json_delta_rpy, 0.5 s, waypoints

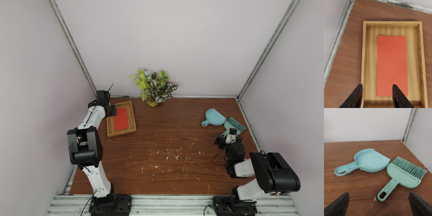R 347 -334 93, 95 -15 -28, -15 -99 2, 88. L 485 387 135, 52 15 -84, 27 -96 0, 45. Camera -107 52 893, 64 0 -77, 0 -100 0

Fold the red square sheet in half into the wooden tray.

{"right": {"position": {"x": 0.0, "y": 0.0, "z": 0.1}}, "left": {"position": {"x": -10.8, "y": -4.7, "z": 3.0}, "rotation": {"roll": 0.1, "pitch": 1.4, "yaw": -0.3}, "grip": 0.52}}
